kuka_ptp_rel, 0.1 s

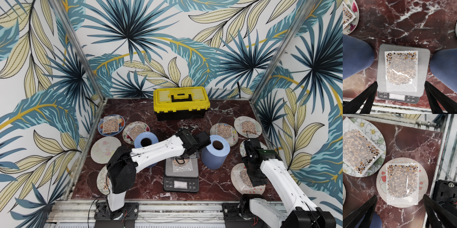R joints -2 60 39 -65 19 79, 155 -363 83, 5 -32 -94, -99 -15 0, 93. L joints -61 109 95 -69 -19 -66, 238 -7 133, 33 5 -94, 11 -99 -1, 93. Camera -97 54 880, 62 -1 -78, 0 -100 1

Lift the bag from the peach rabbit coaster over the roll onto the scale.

R: PTP_REL {A1 -0.05, A2 -0.03, A3 0.03, A4 0.00, A5 -0.12, A6 -0.01}
R: GRIP(93.8)
L: GRIP(93.8)
